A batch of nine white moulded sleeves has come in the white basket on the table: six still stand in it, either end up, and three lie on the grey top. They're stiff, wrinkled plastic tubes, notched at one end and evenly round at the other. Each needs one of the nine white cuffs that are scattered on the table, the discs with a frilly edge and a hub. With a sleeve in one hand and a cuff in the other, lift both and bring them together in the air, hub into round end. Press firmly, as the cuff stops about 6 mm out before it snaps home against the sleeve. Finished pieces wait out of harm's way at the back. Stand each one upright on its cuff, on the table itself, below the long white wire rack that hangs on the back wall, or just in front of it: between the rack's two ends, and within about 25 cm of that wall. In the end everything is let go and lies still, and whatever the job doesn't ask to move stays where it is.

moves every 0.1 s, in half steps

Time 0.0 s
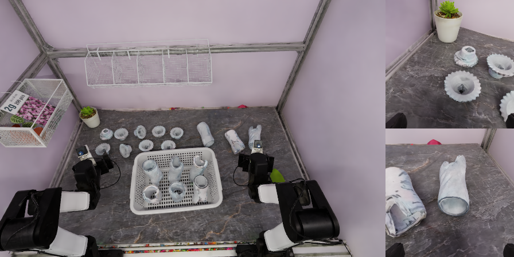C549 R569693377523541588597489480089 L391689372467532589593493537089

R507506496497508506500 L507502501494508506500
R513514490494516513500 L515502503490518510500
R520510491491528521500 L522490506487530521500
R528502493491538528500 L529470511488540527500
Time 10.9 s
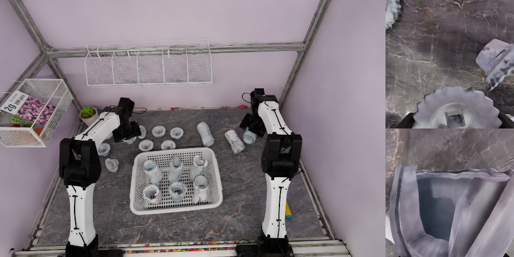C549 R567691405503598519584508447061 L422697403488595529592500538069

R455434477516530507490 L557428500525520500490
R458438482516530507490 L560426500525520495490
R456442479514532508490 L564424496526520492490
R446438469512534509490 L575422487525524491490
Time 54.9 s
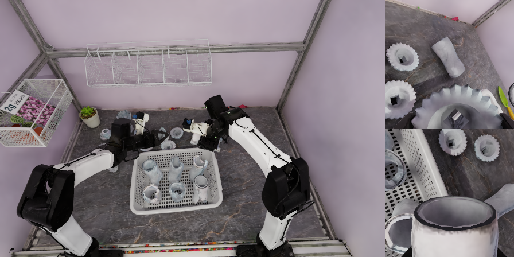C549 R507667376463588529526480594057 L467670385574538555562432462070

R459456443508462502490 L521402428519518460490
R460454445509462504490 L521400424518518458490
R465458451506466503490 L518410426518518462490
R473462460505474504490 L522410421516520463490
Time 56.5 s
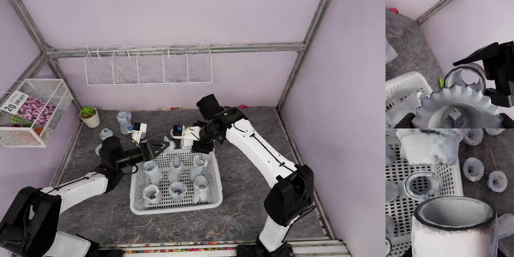C549 R499658366454586525505475597057 L476655362591506541526415454070

L505488481511504496490
L502486483510504497490
L501488486510502497490
L499488487510502497490
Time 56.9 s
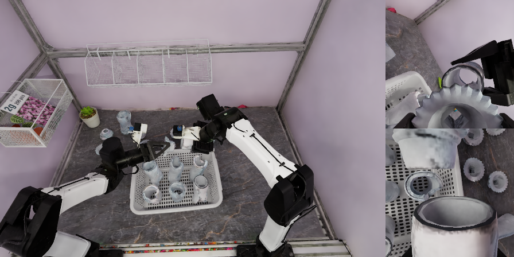C549 R499658366454586524504475597057 L476655362591505541526415454070

L499488487510502497490
L499488487510502497490
L500488488508502498490
L500486491508502498490
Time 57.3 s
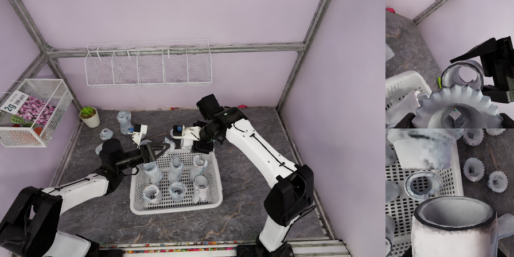C549 R499658366454586524504475597057 L476655361591504541525416452070

L501486493506502499490
L499488494
L499490494
L500494496
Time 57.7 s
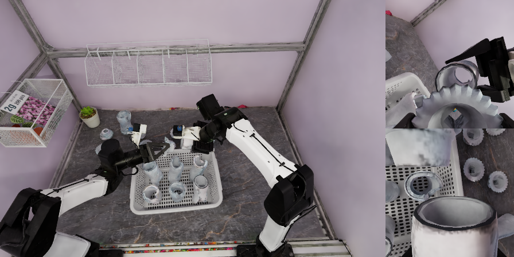C549 R499658366454586524504475597057 L476653360592502540524417450070

hold
hold
hold
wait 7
L503498510
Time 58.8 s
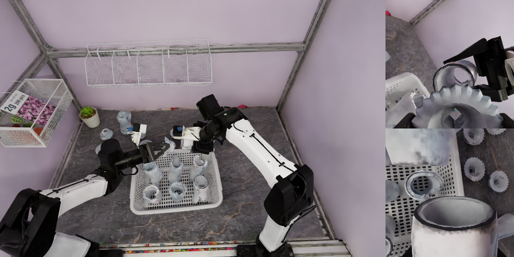C549 R499658366454586524504475597057 L476653360592502540524417450070

L508494518499498498490
L515490526
L518486531
L519486533501498497490
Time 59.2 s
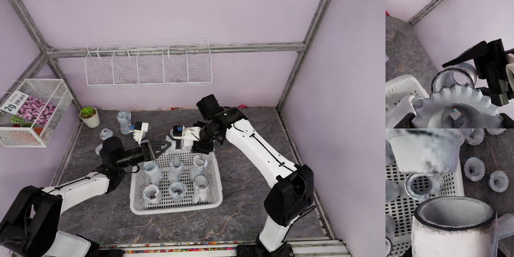C549 R499658366454586524504475597057 L478652362592502539523417449070

L515488531
L517494525
L519498521
L518500520
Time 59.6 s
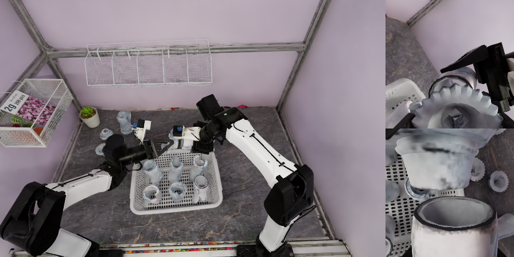C549 R499658366454586524504475597057 L480651363592502538523417449070

L515500519
L512498516499498498490
L509496516
L507494517
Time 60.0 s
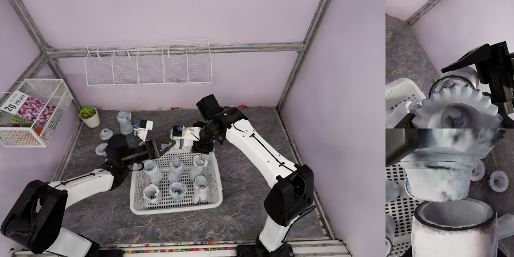C549 R499658366454586524504475597057 L482652363593502538523417449070

L506494515
L506494515
L506494515
L506494515
L504496511
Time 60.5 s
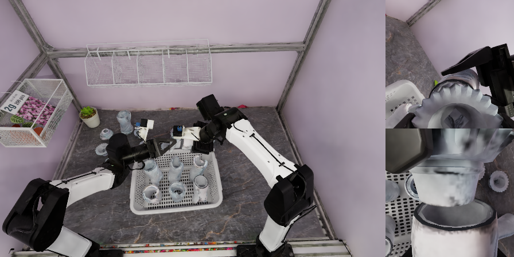C549 R499658366455586524504475597057 L482652364593502538523417449070

L499496507
L500496504
L499494503
L499496503
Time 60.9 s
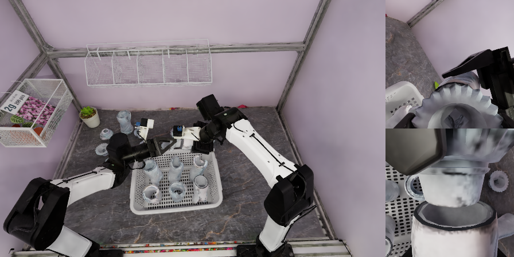C549 R499658366455586524504475597057 L482652365592502539523417449070

hold
hold
hold
L502500503502498499490
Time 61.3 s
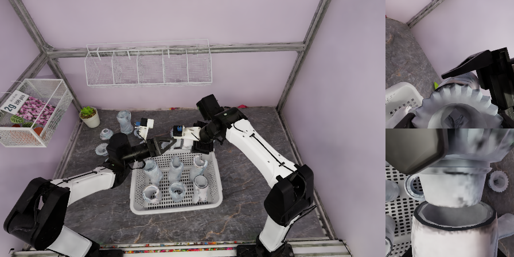C549 R499658366455586524504475597057 L482651365592501539523417449070

L505500504
L507502505
L511502503
L513500502
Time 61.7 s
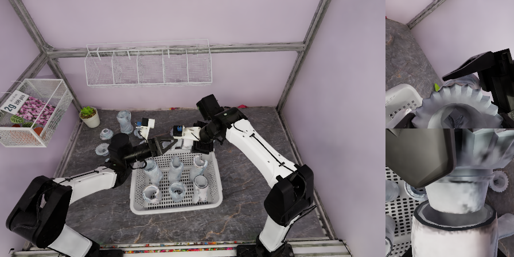C549 R499658366455586524504475597057 L484652366592501539523417449070

L513502502
L514502501
L517502502
L521504500
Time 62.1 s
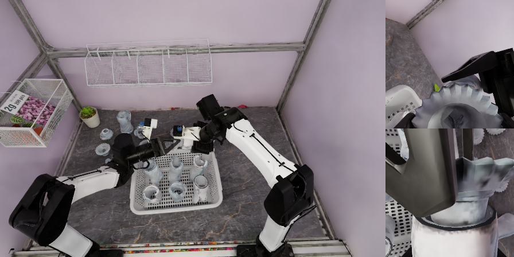C549 R499658366455586525505475597057 L486652366592501540523417449070

L523502501501500497490
L528504496502502495490
L527504494501504493490
R495498498 L527512491497506495490
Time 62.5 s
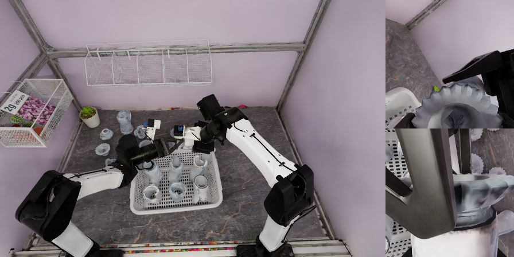C549 R500659367457586526506474596057 L489654367591499540522416450070

R491498496 L531520485496510498490
R488494495 L530516483496512500490
R484494495501496506490 L527512482495514503490
R482492496501496506490 L522506485496514498490
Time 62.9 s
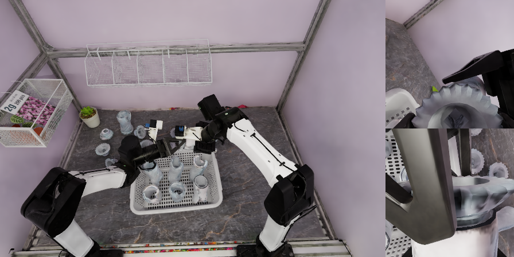C549 R502659367458587526506475597057 L491655367592498539520416450070

R481492495499496507490 L518502487498512492490
R481492495499496507490 L516508488499506494490
R479492496500494509490 L513514490498498497490
R478492494500494509490 L512522484496496505490
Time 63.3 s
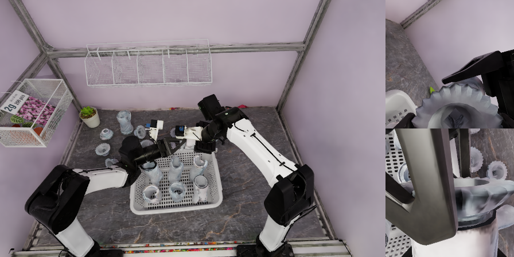C549 R502659368459587526506474596057 L491655368592496539518415450070

R477492492499494510490 L514530480494498510490
R477492492499494510490 L513530479494500513490
R477490492499494510490 L514520476494504513490
R476492490499494510490 L515512473494510513490
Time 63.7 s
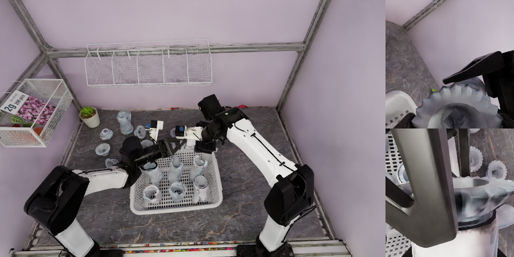C549 R502660368460588527506474596057 L491655368591497541520416450070

R476490490499494510490 L517514477495512507490
R477492492499496510490 L520516479497512502490
R478492494499496510490 L521516481497510502490
R478492494499496510490 L520516479497510502490
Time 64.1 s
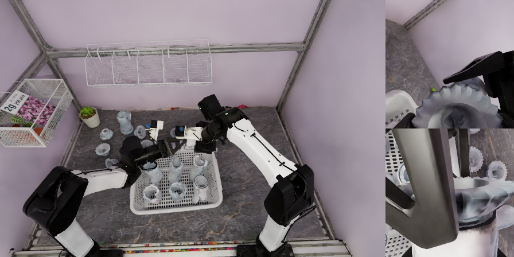C549 R502660368459588526506474596057 L491655368591498541520416450070

R477492492499496510490 L519516480497510502490
R477492492499496510490 L519516480497510502490
R478490494499496510490 L519516480497510502490
R477492492499496510490 L519516480497510502490
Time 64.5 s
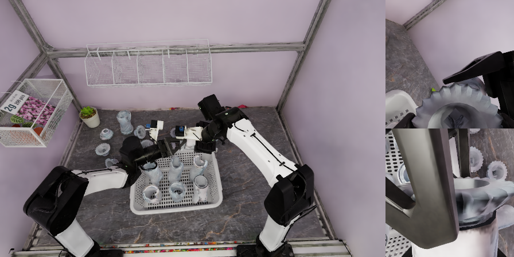C549 R502660368459588526506474596057 L491655368591497541520416450070

R477490492499496510490 L519516480497510502490
R477490492499496510490 L519516480498510504490
R478490494499496510490 L519516480498510504490
R477492492499496510490 L519516480498510504490
R477492492499496510490 L519514480498510504490
R478492494499496510490 L519516480498510504490
R478490494499496510490 L519516480498510504490
R477490492499496510490 L517514477494518506490
R477492492499496510490 L515512473493526508490
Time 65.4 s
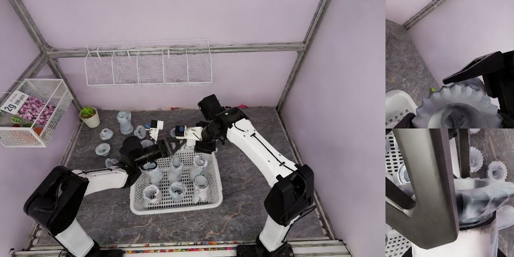C549 R502660367459587526506474596057 L491655368592497540519415450070

R478490494499496510490 L513504479497524502490
R481492495499496507490 L513498483500520496490
R488494495500494504490 L511504487501510493490
R488494495500494504490 L511510487500504491490
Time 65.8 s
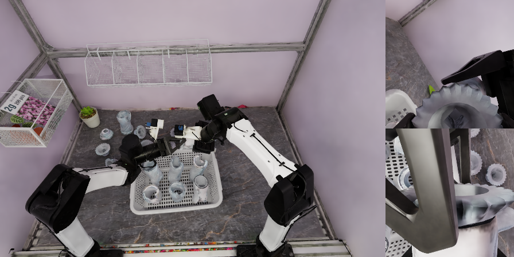C549 R501659368458587527508474596057 L491655368593496536516415449070

R489496493500494504490 L512518484497498499490
R489496493499492503490 L511526482496496505490
R489496493499494503490 L515530478494500513490
R489496493498494504490 L515530473492502518490
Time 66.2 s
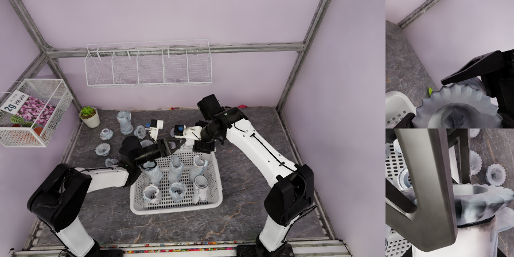C549 R501659368458587527507474596057 L491655368592495538516416449070

R489496493498494504490 L516520475491508517490
R489496493498494504490 L516510475494512513490
R492496493 L519514477494512506490
R492496493 L523520480494512501490
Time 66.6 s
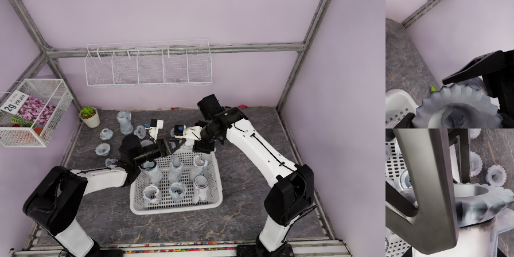C549 R501659367457586526507474596057 L491655368592498539519416450070

R492496493 L523518480496512500490
R492496493 L523518480496512500490
R492496493 L522518478495512503490
R489496493 L520518479495510503490
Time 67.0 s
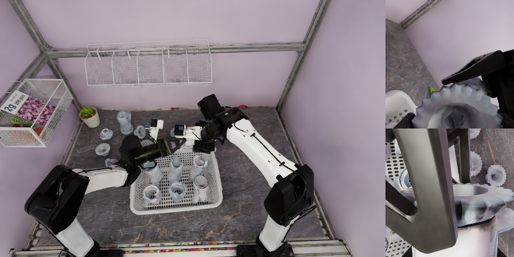C549 R501659368457586526507474596057 L491655368592497538518416449070

R489496493 L520518479495510503490
R489496493 L520518479495510503490
R489496493 L520518479495510503490
R490496494 L520518479495510503490
R489496493 L520518479495510503490
R489496493 L520518479495510503490
R489496493 L520518479495510503490
R489496493 L522518478495510503490
R489496493 L520518479495510503490
R489496493 L505510484496506509490
R489496493 L486500487497502515490
R489496493499496503534 L486496487498502513490
R493496495501496502534 L491492489499502507490
R503502494498498497529 L500498488
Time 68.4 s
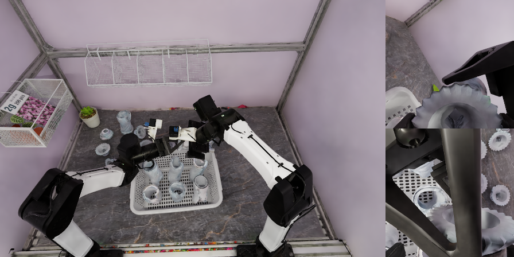C549 R493657363447582521500476597088 L490654367592500538521416451070

R541512516501510486500 L501494490
R569516521503514480500 L500490491
R579516510502510478500 L500490491
R602512502503512480500 L498488492
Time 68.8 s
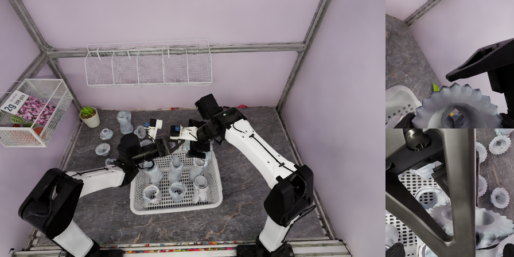C549 R495656364446582520499475597088 L490655367592501538521415451070

R622508495503514480500 L499488494
R629508492503514480500 L499484494
R630514498503518480500 L498478497502498495490
R629526500502522478500 L498472501499496489490
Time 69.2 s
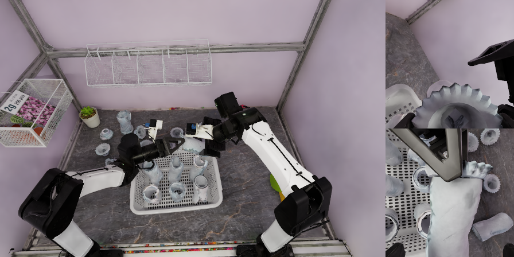C549 R508652364446580525503472596088 L490655367592502538521415452070

R633536503500526479500 L496466505497494486490
R604534501497522479500 L497466502499496487490
R604530501498524480500 L496464509495492480490
R608530503499528482500 L496462514491490475490
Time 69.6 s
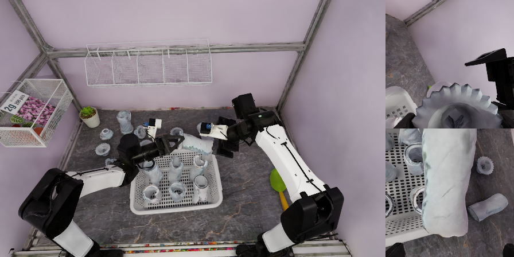C549 R520652365448580530510470595088 L490653368591498541517412456070

R624534503499532482500 L495462519488488470490
R604530505499528482500 L495474516489490476490
R599522513504536486500 L494480522481488471490
R604522517505544493500 L494478526476484465490
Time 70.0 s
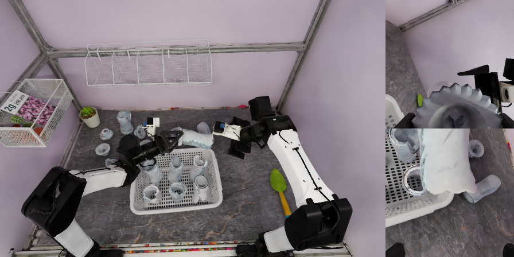C549 R532653366451578538521468593088 L489650371588491546509407464070

R605522519508556498500 L495476532470482459490
R599514524510564501500 L493476536468480456490
R581512521512564505500 L492472539468478456490
R577512523511566507500 L490468540469478453490
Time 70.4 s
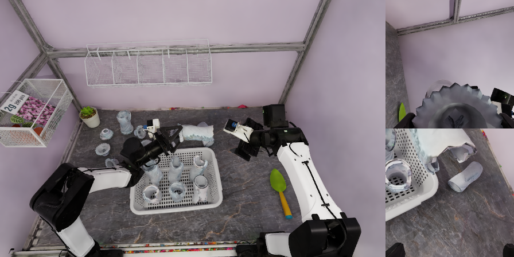C549 R540652367454571553542465584088 L490649375582485556495402481070

R576512524510566510500 L491466537473480456490
R571508529511566515500 L492468534475482456490
R553504529511560524500 L496474525482486469490
R540502530512554530500 L501478513491492480490
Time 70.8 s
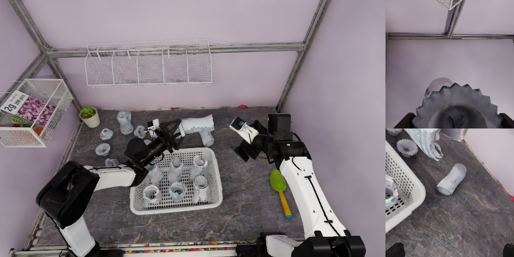C549 R542651368455561565562468572088 L490647379574480564481402492070

R531500531513550534500 L499482507498496488490
R523496533513548539500 L498486504500498491490
R520492532515546542500 L498490504501498493490
R518490531516546544500 L498490504502498495490
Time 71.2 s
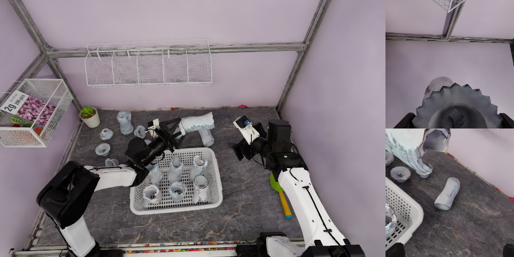C549 R541650370452547574576480562088 L490646380573479565478403494070

R513492527514544545500 L498492501
R510492526512542546500 L498490501
R509496525503536546500 L498492501
R508500523496532546500 L500492500
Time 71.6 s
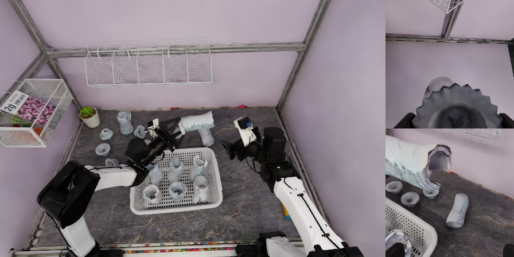C549 R535650370447533578582498557088 L490645380572478566477403493070

R507500524490526547500 L500496500
R501502522484520548500
R500506525482516549500
R500508528480516550500
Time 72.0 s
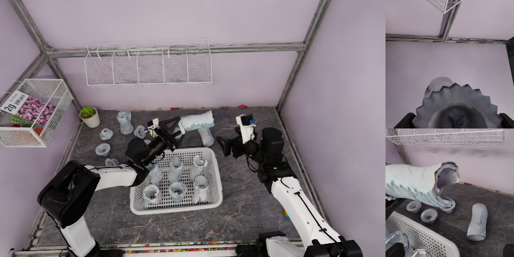C549 R530647371438524575579521558088 L490645380572477566476403492070

R500510528480516550500
R498506529481516552500
R498502529483516551500
R499500531483516551500
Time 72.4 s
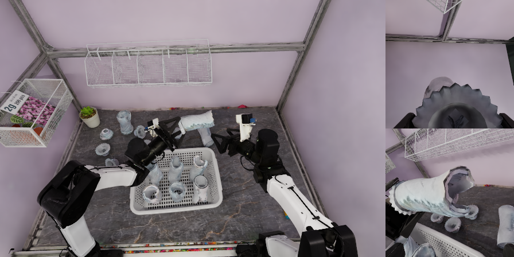C549 R524647372430514570567545559088 L490645380572477566476403492070

R502496531484516553500
R503494533484518553500
R503494530483518556500
R503492530483518556500
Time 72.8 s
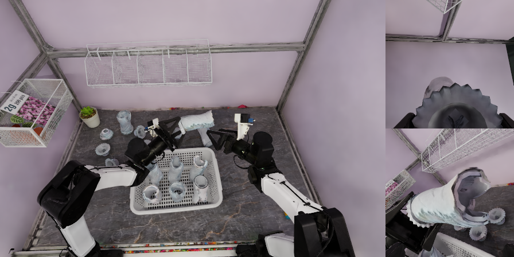C549 R518646372424503565551565557088 L490645380572477566476403492070

R504490532484518557500
R505488534484518557500
R507488533482520558500
R510488534482520558500
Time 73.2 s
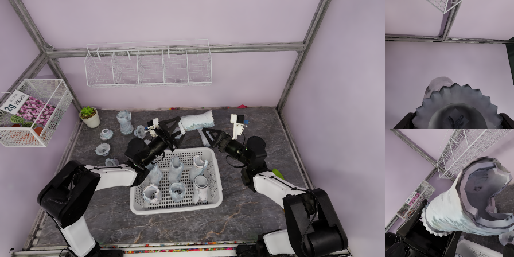C549 R511645373421490561530579553088 L490645380572477566476403492070

R514494533482522554500
R520500535483524547500
R524502535484526541500
R533500534487528530500
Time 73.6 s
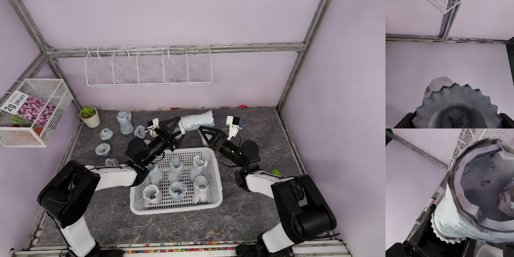C549 R507645373421481558514587547088 L490645380572477566476403492070

R538506534490530522500
R540514535490530515500
R537524537488530511500
R532534537486528508500
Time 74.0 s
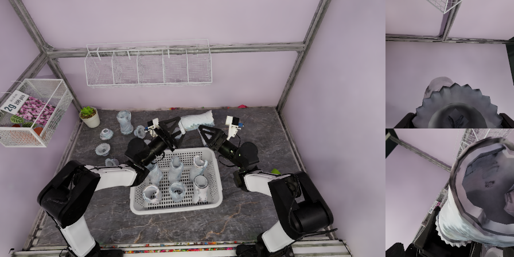C549 R506644373422478558510588547088 L490645380572477566476403492070

R534532536485528506500
R537526537488530507500
R540522535490530506500
R540522535490530506500
R540522535490530506500
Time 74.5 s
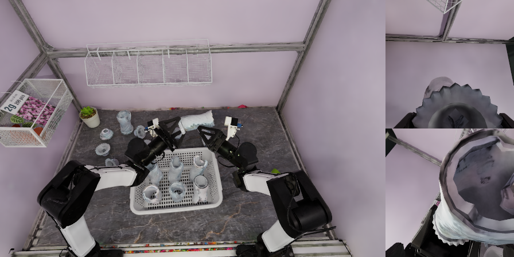C549 R506646373422479558509589545088 L490645380572477566476403492070

R540522535490530506500
R539520536491530505500
R534510531494526506500
R526502526497522506500
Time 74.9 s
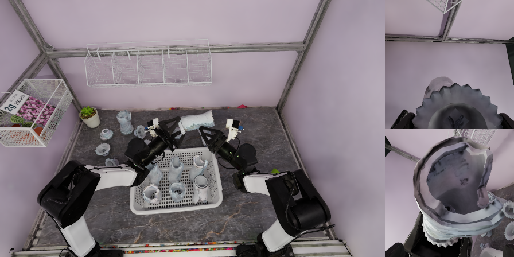C549 R507649375425480564511590541088 L490645380572477566476403492070

R523496519500518504500
R518496515499512503500
R512496509501508502500
R507498505
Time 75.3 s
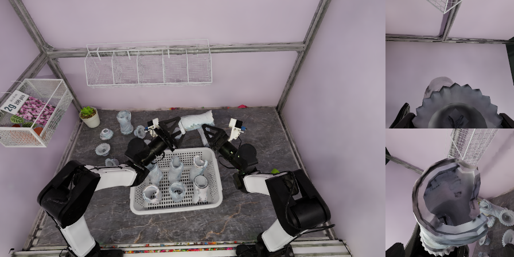C549 R510648377430479568513591540088 L490645380572477566476403492070

hold
hold
hold
R496502498
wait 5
R497500506497502499500
R497498515496504498500
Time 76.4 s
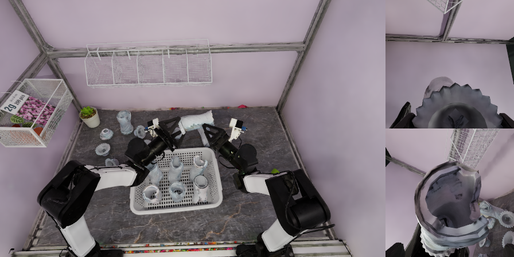C549 R510648378431479569513591540088 L490645380572477566476403492070

R493492529496506498500
R489486538498506497500
R488480539499506498500
R484486532
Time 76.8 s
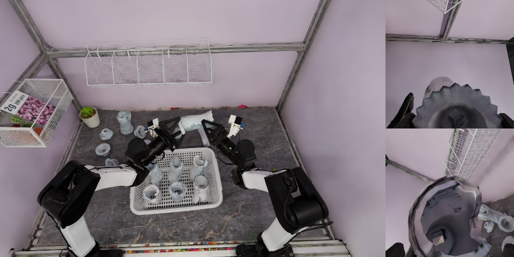C549 R509647382432480570514591539088 L490645380572477566476403492070

R483490526
R482490524499502498500
R483488523
R489488520
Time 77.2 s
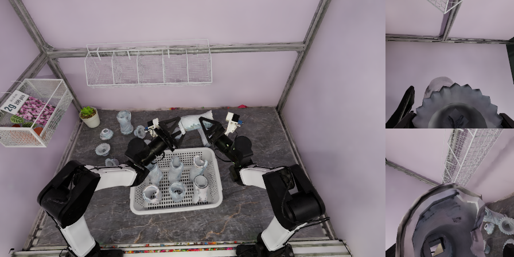C549 R507646384432481570514591539088 L490645380572477566476403492070

R488488519502502499500
R487486517
R487486514
R490486510503500501500
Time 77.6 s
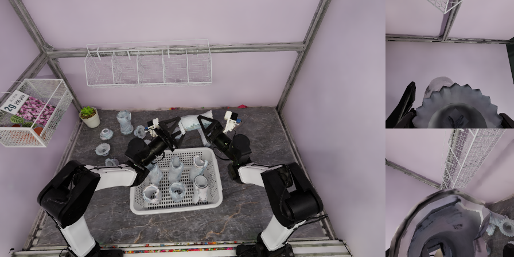C549 R506646385432480570514591539088 L490645380572477566476403492070

R493488508
R495490507
R495484507503502501460
R497482506503502501460
